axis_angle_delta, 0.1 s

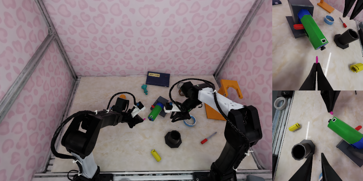R 289 -127 121, -19 53 -83, 98 13 -15, 22. L 313 52 63, 14 -78 -61, -89 -38 27, 4. Camera -108 85 871, 63 -1 -78, -1 -100 0

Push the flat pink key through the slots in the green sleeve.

right position: -1.0 3.8 1.7; rotation: 0.97 0.11 -0.20 12.1; gripper: 2.1
left position: -1.6 -2.6 5.6; rotation: -0.79 -0.54 -0.31 14.7; gripper: 0.0
